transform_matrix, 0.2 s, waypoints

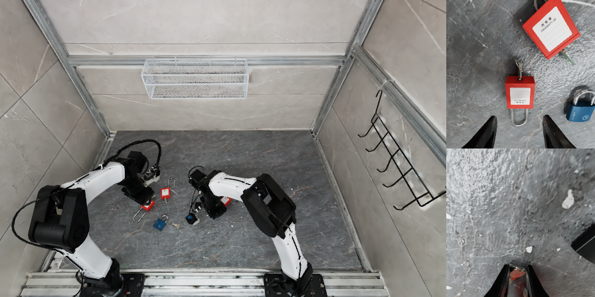R 263 -25 13, 0 0 -100, 83 56 0, 16. L 295 263 66, 1 -1 -100, -50 -87 0, 52. Camera -120 -65 880, 65 0 -76, 0 -100 0
right matrix: -0.564 0.826 0.001 0.263 0.826 0.564 0.002 -0.025 0.001 0.001 -1.000 0.013; gripper: 0.016
left matrix: 0.867 -0.498 0.012 0.295 -0.498 -0.867 -0.005 0.263 0.013 -0.002 -1.000 0.066; gripper: 0.052

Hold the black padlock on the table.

right matrix: -0.564 0.826 -0.001 0.261 0.826 0.564 0.001 -0.025 0.002 0.000 -1.000 0.010; gripper: 0.003
left matrix: 0.867 -0.498 0.013 0.295 -0.498 -0.867 -0.005 0.263 0.014 -0.002 -1.000 0.066
